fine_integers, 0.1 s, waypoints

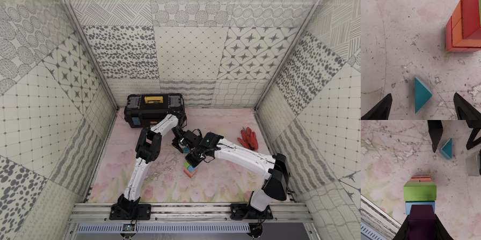R 208 -9 175, 18 16 -97, 69 -72 1, 29. L 345 18 63, -37 -40 -84, -73 68 0, 82. Camera -117 61 903, 63 -1 -78, -1 -100 1
20810,-929,17475,-28223,-11306,-3536,2862,34465,1845,6260,10375,-23819,3102,8172

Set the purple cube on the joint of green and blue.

20832,-734,17603,-28076,-11312,-3535,1788,34518,2159,6259,10548,-23577,3127,8272
